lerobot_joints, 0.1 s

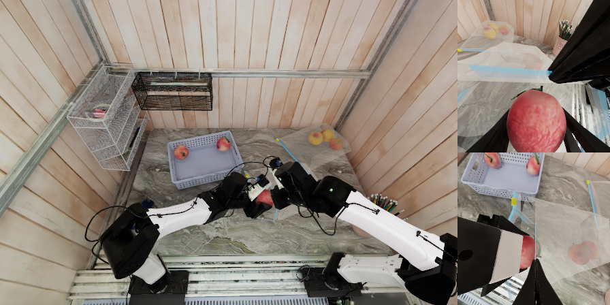R joints 49 70 69 -56 15 19, 234 -105 235, 53 23 -81, 41 -91 1, 1. L joints -50 89 50 7 20 3, 237 -73 169, 25 -84 -49, -93 -35 13, 68. Camera -117 72 882, 63 -2 -77, -2 -100 1
{"right_j1.pos": 48.9, "right_j2.pos": 70.0, "right_j3.pos": 68.8, "right_j4.pos": -55.5, "right_j5.pos": 15.0, "right_j6.pos": 19.4, "right_grip.pos": 1, "left_j1.pos": -50.4, "left_j2.pos": 88.8, "left_j3.pos": 50.4, "left_j4.pos": 6.9, "left_j5.pos": 19.7, "left_j6.pos": 3.4, "left_grip.pos": 73}

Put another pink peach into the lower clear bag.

{"right_j1.pos": 48.9, "right_j2.pos": 70.0, "right_j3.pos": 68.8, "right_j4.pos": -55.5, "right_j5.pos": 15.0, "right_j6.pos": 19.4, "right_grip.pos": 0, "left_j1.pos": -50.3, "left_j2.pos": 88.7, "left_j3.pos": 50.3, "left_j4.pos": 7.4, "left_j5.pos": 19.7, "left_j6.pos": 3.3, "left_grip.pos": 68}
